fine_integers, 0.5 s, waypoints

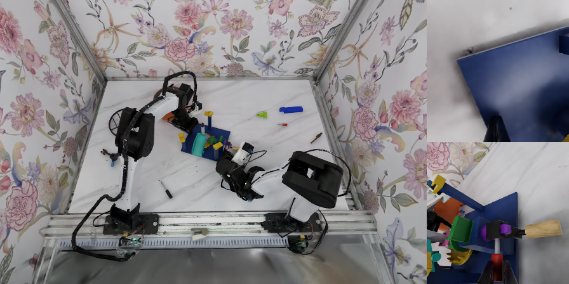R 268 -59 66, 90 16 -41, -17 -74 -65, 10. L 403 100 23, -4 -21 -98, -55 -81 20, 0. Camera -159 4 903, 50 -1 -87, -1 -100 0
26842,-5860,6618,-21750,6984,-13087,968,40313,10014,2277,27982,-8416,309,0

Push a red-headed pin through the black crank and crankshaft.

28074,-6414,6833,-21755,7099,-13174,0,40426,10074,-725,28104,-8509,-136,0
